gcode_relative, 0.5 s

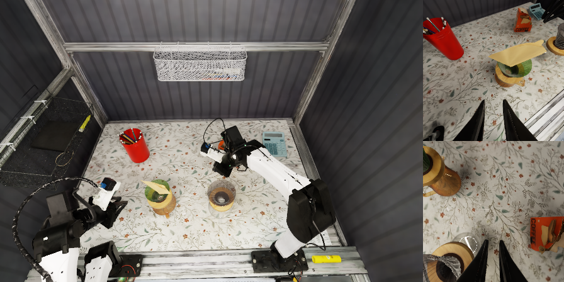R 323 -83 160, 25 47 -85, 90 -44 2, 18. L 167 257 202, 66 -39 -64, -51 -86 0, 28. Camera -127 -57 884, 63 -1 -77, -3 -100 -1

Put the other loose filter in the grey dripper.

T1 G91 G1 X28.5 Y-45.7 Z-26.3 A1.5 B-0.3 C0.8 S17.6
T2 G91 G1 X0.0 Y0.0 Z0.0 A0.0 B0.0 C0.0 S27.5
